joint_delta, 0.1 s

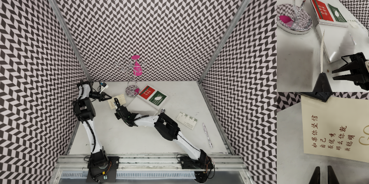R joints 60 144 107 9 19 10, 377 250 51, 69 55 -47, 63 -78 0, 10. L joints 19 140 124 -93 60 77, 447 309 121, 13 -87 -48, -76 -40 51, 1. Camera -108 61 881, 63 1 -78, 0 -100 -1

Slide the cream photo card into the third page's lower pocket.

R505414440429553542509 L494490482500530420499
